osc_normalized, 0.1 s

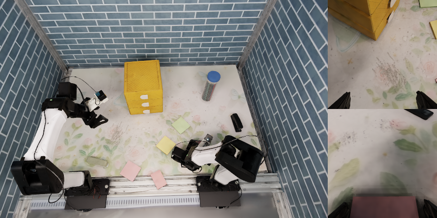R 181 -266 16, 63 -48 -61, -60 -80 1, 92. L 289 232 201, 30 -47 -83, -82 -57 2, 84. Camera -144 -44 986, 50 -2 -87, -3 -100 0

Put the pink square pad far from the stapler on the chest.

[0.000, 0.000, 0.000, 0.000, 0.000, 0.000, -0.13, 0.000, 0.000, 0.000, 0.000, 0.000, 0.000, -0.78]
